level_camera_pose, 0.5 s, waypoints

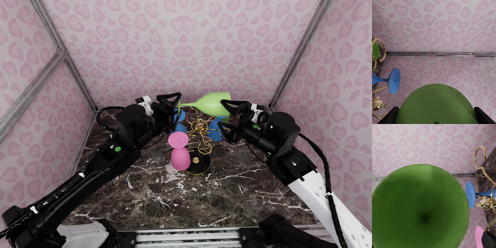R 123 440 406, -67 6 74, 2 100 -7, 93. L -25 426 436, 60 3 80, 2 -100 3, 74. Camera 858, 0 77 64, 100 0 0
R531610352433506574502600493093 L494607359560503580502400503074

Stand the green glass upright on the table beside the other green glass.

R527606357435502576500600498094 L495606358562503578502400502062
